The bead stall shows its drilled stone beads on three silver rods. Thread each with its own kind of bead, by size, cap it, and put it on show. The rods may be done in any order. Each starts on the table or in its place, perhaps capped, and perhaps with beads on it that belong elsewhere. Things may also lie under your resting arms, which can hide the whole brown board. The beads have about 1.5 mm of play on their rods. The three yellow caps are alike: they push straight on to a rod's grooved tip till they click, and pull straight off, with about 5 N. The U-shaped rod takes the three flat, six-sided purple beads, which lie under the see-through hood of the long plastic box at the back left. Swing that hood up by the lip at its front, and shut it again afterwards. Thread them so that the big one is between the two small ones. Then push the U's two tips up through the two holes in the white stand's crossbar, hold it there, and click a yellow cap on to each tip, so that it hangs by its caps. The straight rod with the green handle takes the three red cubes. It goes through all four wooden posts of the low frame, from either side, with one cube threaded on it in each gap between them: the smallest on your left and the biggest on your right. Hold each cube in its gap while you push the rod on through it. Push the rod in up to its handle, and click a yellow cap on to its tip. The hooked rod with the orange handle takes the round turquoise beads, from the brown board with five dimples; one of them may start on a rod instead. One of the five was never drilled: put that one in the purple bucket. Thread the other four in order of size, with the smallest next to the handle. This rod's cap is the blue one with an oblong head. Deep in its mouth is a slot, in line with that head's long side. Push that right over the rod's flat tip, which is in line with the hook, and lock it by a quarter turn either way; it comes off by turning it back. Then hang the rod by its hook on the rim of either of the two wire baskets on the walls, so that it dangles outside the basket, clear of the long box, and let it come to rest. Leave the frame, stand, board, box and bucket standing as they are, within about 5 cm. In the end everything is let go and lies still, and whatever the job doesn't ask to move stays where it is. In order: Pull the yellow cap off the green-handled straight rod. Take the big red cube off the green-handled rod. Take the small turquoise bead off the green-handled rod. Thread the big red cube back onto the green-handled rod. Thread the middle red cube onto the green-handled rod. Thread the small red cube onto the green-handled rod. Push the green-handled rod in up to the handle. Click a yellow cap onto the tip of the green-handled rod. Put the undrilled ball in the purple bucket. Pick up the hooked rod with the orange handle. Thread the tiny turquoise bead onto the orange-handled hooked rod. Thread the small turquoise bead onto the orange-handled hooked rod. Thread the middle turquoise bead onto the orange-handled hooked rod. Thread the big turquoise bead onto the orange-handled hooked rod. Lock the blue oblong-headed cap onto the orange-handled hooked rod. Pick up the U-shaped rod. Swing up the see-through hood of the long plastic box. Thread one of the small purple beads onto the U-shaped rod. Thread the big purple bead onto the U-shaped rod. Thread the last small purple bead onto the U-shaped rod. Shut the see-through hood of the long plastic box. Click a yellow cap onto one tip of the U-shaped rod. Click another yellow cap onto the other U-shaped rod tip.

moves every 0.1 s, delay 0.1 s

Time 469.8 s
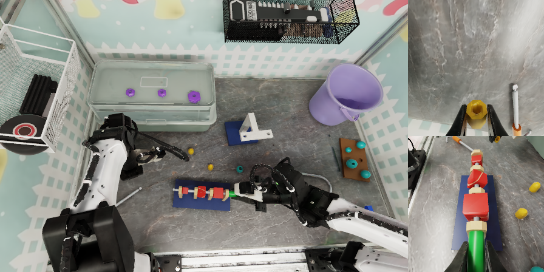C566 R535668272418556507507498600019 L451676294491599496539500408019

L530483465499520500490
L531487467499520500490
L533488468500519500490
L523489477501514500490
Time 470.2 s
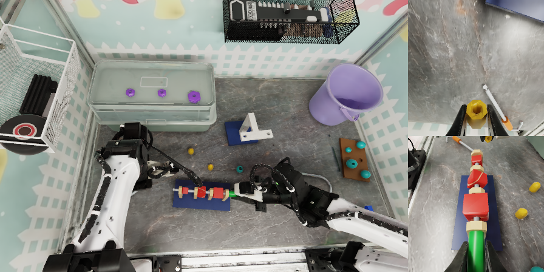C566 R535668272418556507507498600019 L463671284490599498516499401019

L521490482501512500490
L520492487501512500490
L520493487501512500490
L519493488501511500490
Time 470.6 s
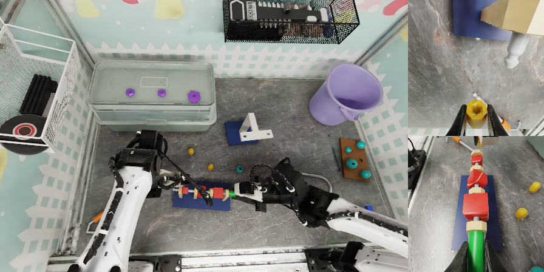C566 R535668272418556507507498600019 L470670280490599499504499400019

L512493490501508500490
L510493493501505500490
L508494494
L509494495
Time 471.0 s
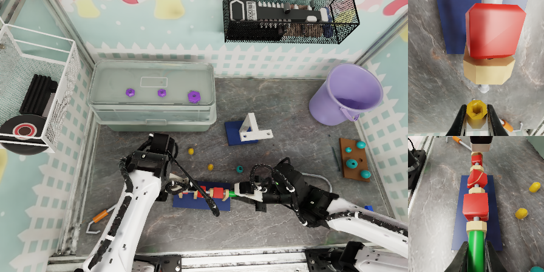C566 R535668272418556507507498600019 L476670278490599499494499400019

L508494495
L508494496
L508494496
L506494496
